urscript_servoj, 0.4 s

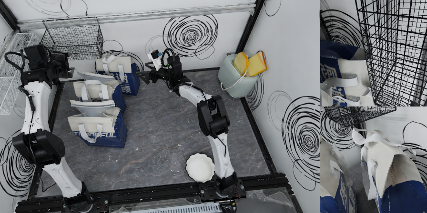R joints 18 128 103 19 -42 8, 559 4 252, 47 88 -10, 85 -48 -21, 92. L joints 9 111 120 -40 20 -80, 552 327 350, 85 -23 -48, 47 -11 88, 64. Camera -138 -33 940, 56 -3 -83, -10 -100 -2
servoj([0.3142, 2.2260, 1.7944, 0.3247, -0.7368, 0.1384]) # right
rq_move(0) # right
servoj([0.1545, 1.9389, 2.0962, -0.6894, 0.3546, -1.3887]) # left
rq_move(78) # left

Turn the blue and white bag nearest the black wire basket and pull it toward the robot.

servoj([0.3041, 2.2844, 1.7985, 0.3558, -0.7210, 0.1818]) # right
rq_move(79) # left
